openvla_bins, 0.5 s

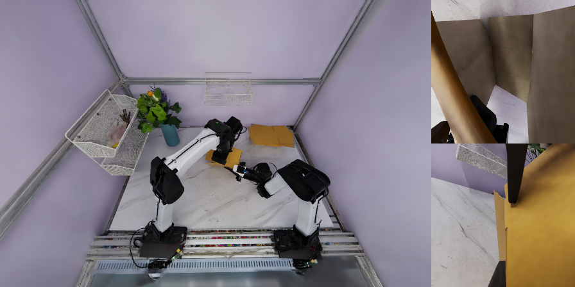R 61 127 765, -94 -27 22, 32 -93 20, 2. L 44 54 723, 10 41 91, 39 -86 34, 88. Camera 798, 1 -63 -78

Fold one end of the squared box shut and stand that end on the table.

128 128 128 127 128 128 0 122 118 93 147 160 138 239
